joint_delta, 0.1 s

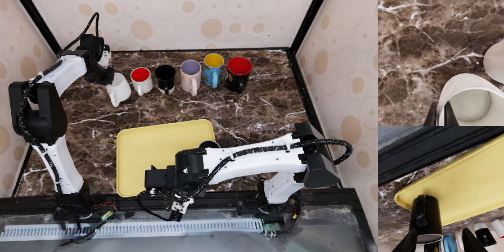R joints 91 87 70 -74 22 -66, 57 -49 133, 37 -1 -93, 36 93 13, 54. L joints -5 113 90 -39 -4 7, 484 277 101, 46 2 -89, -15 -98 -10, 8. Camera -167 -45 821, 51 -1 -86, -3 -100 -1

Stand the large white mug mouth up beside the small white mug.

R497512492431515495501 L503505476559435470492
